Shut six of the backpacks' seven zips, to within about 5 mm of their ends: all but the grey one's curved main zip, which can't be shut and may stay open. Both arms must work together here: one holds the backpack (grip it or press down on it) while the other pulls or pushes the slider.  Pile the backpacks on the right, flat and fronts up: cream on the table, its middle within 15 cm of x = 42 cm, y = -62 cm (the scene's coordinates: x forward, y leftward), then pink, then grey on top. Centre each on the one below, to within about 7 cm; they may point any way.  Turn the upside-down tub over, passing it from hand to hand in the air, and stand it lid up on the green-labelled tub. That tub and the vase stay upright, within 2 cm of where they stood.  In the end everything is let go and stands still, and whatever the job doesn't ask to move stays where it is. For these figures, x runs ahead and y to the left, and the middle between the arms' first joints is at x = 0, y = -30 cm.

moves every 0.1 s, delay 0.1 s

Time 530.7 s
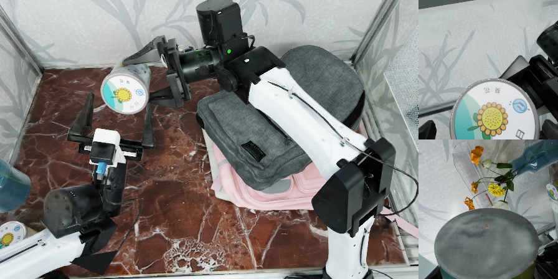C561 R464604336404517478525586456076 L460601325519451585596526493093

L508492524
L508492524
L507495521
L507497518
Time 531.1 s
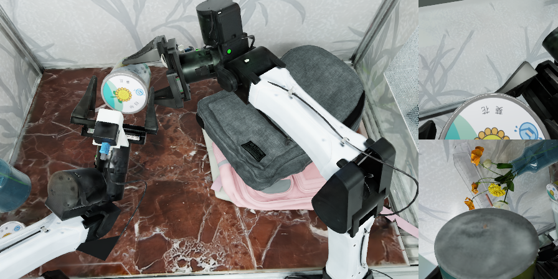C561 R464604336404517478525586456076 L461597331519451585596525493093

L506500512
L505502509
L504502507498500501495
L503502507498500501495
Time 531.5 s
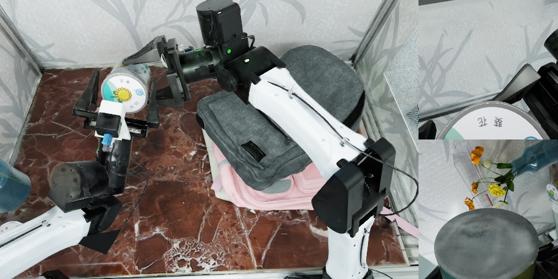C561 R464604336404517478525586456076 L462597333520451585596526493091

L503501507498500501490
L503502507498500501490
L502501506499500501490
L500501504499499500491
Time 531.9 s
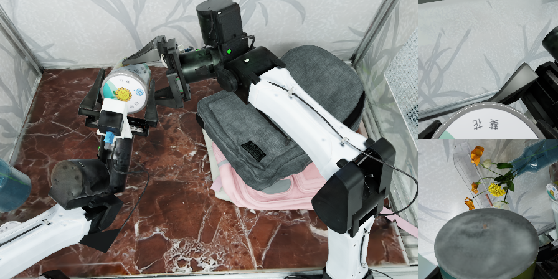C561 R464604336404517478525586456076 L463597334521452585596526491080

L499501503499499500492
L498501502499499500495
L498501502499499500495
L498501502499499500505
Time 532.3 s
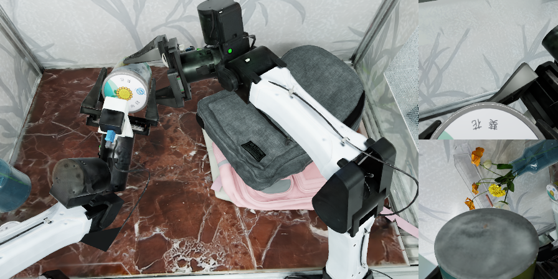C561 R464604336404517479525586456076 L463597334521452585596526491080

L498501501
L498501501
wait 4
R500498499
R501498499
R501498499
R501498498
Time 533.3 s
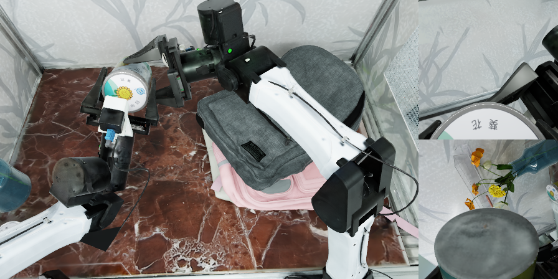C561 R464604337404517479525586455076 L463597334521453586596526491080

R501498499
R501498499
R501498499500499500517
R501498498500499500517
R500500500500500500511 L500498498
R499505500497500499500 L502496496
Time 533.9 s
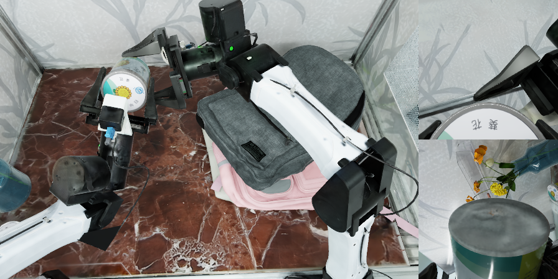C561 R465602336404516478524588459092 L462598335520454587596527492080

R498505499496500499500 L503496496
R498505500496501499500 L503496496
R504505501496501499500 L503496496
R510505501497501499500 L502496497
R524504504 L501497497
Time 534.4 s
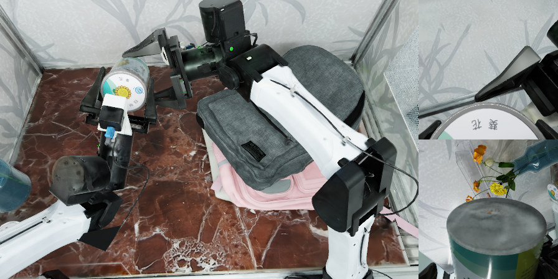C561 R465604336404516476525586456092 L462598335519455587596527493080

R537501507 L501496497
R536496507 L501496497
R541493506503502500500 L501496497
R542494503504501500500 L500496498
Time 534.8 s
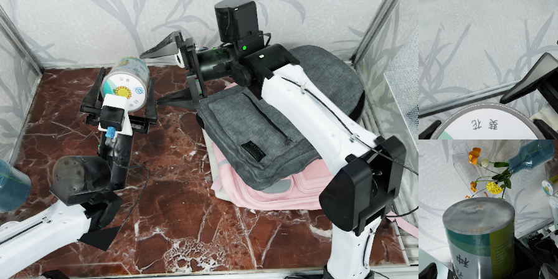C561 R474605339404515477525585454092 L462598335520455587596527492080

R540497501 L500496498
R542498501 L498499499500500499500
R545498502 L496501501497500498500
R537497500 L491509503490500498500
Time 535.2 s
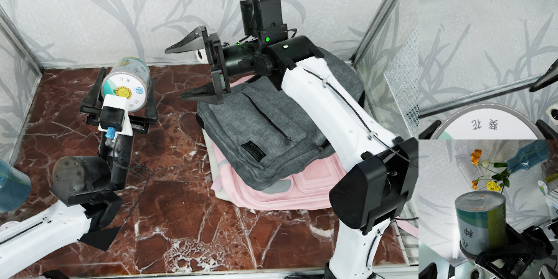C561 R486606341404516477525585453092 L462598335520454587596527492080

R527494498503500500500 L487517506484500498500
R514497496 L482528508477499498500
R507501496 L478539510473498498500
R504502499 L476550510469497498500
